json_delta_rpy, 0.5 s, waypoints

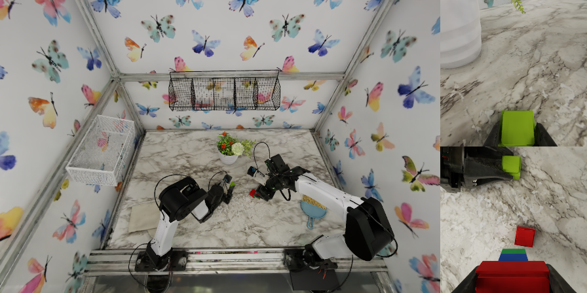R 264 -121 106, 21 37 -90, 83 -56 -4, 63. L 329 11 21, 74 -54 -39, -59 -80 -2, 31. Camera -117 65 897, 63 -1 -78, -1 -100 0

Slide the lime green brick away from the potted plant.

{"right": {"position": {"x": -0.2, "y": -0.1, "z": 0.1}, "rotation": {"roll": -0.1, "pitch": -0.1, "yaw": 0.1}, "grip": 0.24}, "left": {"position": {"x": -10.7, "y": 11.1, "z": 0.6}, "rotation": {"roll": -1.9, "pitch": -1.4, "yaw": 2.3}, "grip": 0.57}}
